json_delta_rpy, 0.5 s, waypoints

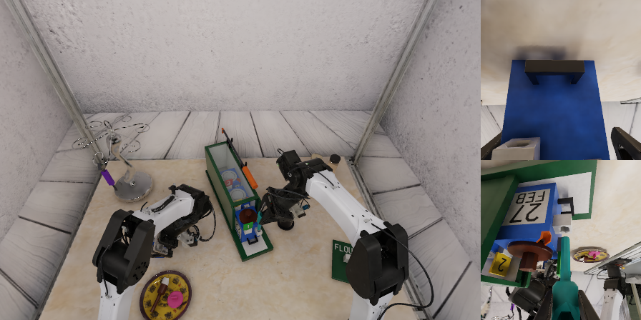R 338 -90 178, -6 57 -82, -99 -16 -3, 23. L 329 254 70, -4 70 -71, -100 -3 2, 94. Camera -75 5 863, 69 -4 -72, -4 -100 2

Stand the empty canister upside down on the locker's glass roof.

{"right": {"position": {"x": 0.5, "y": 0.0, "z": 0.5}, "rotation": {"roll": 0.0, "pitch": 0.0, "yaw": -0.1}, "grip": 0.00}, "left": {"position": {"x": 4.1, "y": 2.0, "z": 2.9}, "rotation": {"roll": -0.3, "pitch": -1.9, "yaw": -0.9}}}
